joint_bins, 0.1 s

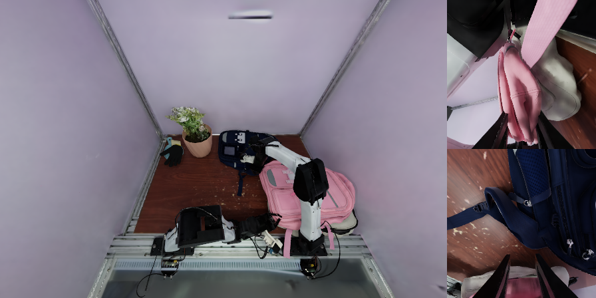R joints 25 122 102 -69 0 -35, 377 -132 74, 2 1 -100, 86 -52 1, 36. L joints -82 119 44 66 -12 100, 107 -186 97, 35 -93 -15, 14 21 -97, 32. Camera -51 61 790, 64 1 -77, 0 -100 -1

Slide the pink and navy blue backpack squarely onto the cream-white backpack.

128 128 128 128 128 128 106 128 128 128 128 128 128 0
